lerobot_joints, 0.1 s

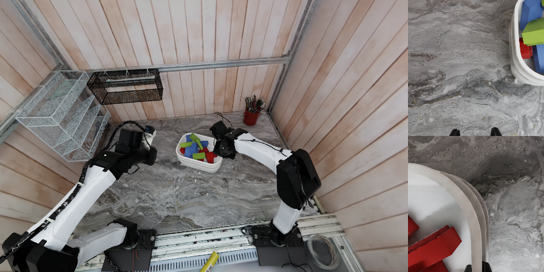R joints 34 103 79 -46 10 52, 356 -102 112, 37 6 -93, -31 -93 -18, 6. L joints -18 65 59 -43 -5 3, 307 219 216, 65 -13 -75, -29 -95 -9, 24. Camera -88 -21 805, 63 1 -78, -1 -100 -3
{"right_j1.pos": 33.9, "right_j2.pos": 102.7, "right_j3.pos": 78.7, "right_j4.pos": -45.9, "right_j5.pos": 10.0, "right_j6.pos": 52.3, "right_grip.pos": 6, "left_j1.pos": -17.9, "left_j2.pos": 64.5, "left_j3.pos": 58.9, "left_j4.pos": -43.1, "left_j5.pos": -4.8, "left_j6.pos": 2.6, "left_grip.pos": 26}

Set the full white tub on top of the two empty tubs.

{"right_j1.pos": 33.9, "right_j2.pos": 102.7, "right_j3.pos": 78.7, "right_j4.pos": -46.3, "right_j5.pos": 9.7, "right_j6.pos": 52.3, "right_grip.pos": 27, "left_j1.pos": -17.9, "left_j2.pos": 64.5, "left_j3.pos": 58.9, "left_j4.pos": -43.1, "left_j5.pos": -4.8, "left_j6.pos": 2.6, "left_grip.pos": 26}
